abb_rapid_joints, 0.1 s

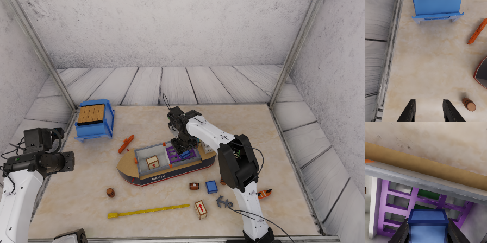R joints 33 125 107 -63 0 2, 388 -56 76, 13 9 -99, 51 -86 -1, 45. L joints 14 62 60 -56 0 8, 263 372 200, 53 13 -84, 12 -99 -8, 33. Camera -136 -49 865, 66 -1 -75, -2 -100 -1
T_ROB_R: MoveAbsJ [33.3,124.7,106.6,-63.0,0.2,1.8], vmax, fine, tool0;
T_ROB_R: g_MoveTo 45.5;
T_ROB_L: MoveAbsJ [13.7,61.6,60.2,-55.8,0.0,8.2], vmax, fine, tool0;
T_ROB_L: g_MoveTo 33.1;

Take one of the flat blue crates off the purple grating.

T_ROB_R: MoveAbsJ [33.4,124.4,110.7,-68.3,0.4,1.8], vmax, fine, tool0;
T_ROB_R: g_MoveTo 35.5;
T_ROB_L: g_MoveTo 33.9;
